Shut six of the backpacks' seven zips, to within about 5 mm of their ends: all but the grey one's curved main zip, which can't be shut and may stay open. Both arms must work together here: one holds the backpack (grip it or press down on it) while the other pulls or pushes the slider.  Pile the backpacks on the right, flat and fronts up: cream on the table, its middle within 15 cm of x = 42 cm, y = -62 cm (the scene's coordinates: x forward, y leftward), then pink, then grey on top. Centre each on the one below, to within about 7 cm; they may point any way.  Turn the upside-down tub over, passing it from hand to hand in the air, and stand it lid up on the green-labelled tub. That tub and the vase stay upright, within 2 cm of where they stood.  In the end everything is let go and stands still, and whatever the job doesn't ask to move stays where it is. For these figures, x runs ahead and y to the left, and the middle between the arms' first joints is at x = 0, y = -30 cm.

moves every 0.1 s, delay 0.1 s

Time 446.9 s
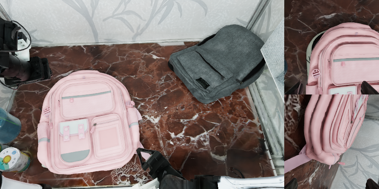C561 R503670286440541569467409525090 L412632342497592538597493524070

R521474541499522512500 L492512503487486495494
R520471540500521514500 L491515503486485496490
R520469538501520515500 L492517501485484496490
R518469537501519516500 L493515500485485497494
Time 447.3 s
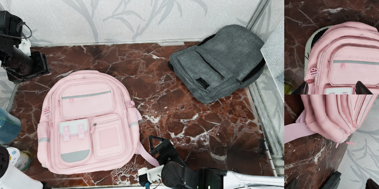C561 R514671297457544579468411533090 L410636346497596527593492536056

R520471535502519516500 L492518499485484497490
R522472534502518516500 L491520496485483498490
R520473530503517516500 L490521495486483499494
R521476530503516516500 L489523496487481500490
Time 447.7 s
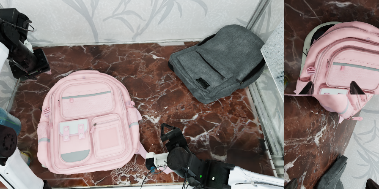C561 R524670305473546584474412539090 L409642348498599516587494549046

R522480531503515515500 L487524497488480500490
R518481528504513515500 L487521497490481501494
R517484528505512514500 L485522498490479502491
R519489528505510512500 L483523499491477503492
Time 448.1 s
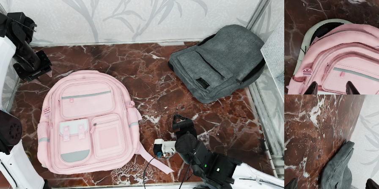C561 R533671312484549586481413546090 L407649350498600508577497563033

R514488526506509512500 L485519498492481503495
R515490528506508512500 L482522498491479504493
R514490530507507512500 L481523499492477505493
R509486527509506512500 L484518498493481504500
